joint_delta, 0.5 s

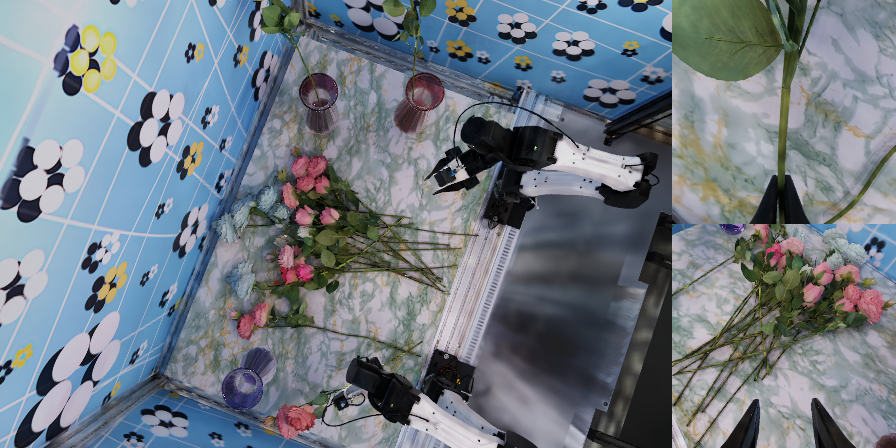R joints 5 55 57 -52 -32 -34, 242 -192 234, 49 58 -65, 77 -64 1, 36. L joints -3 67 42 -54 -16 -50, 211 338 79, 20 27 -94, 74 -67 -3, 4. Camera 405 40 1210, 2 -6 -100, -93 -36 0

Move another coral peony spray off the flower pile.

R500500500500500500501 L522533470561541518496
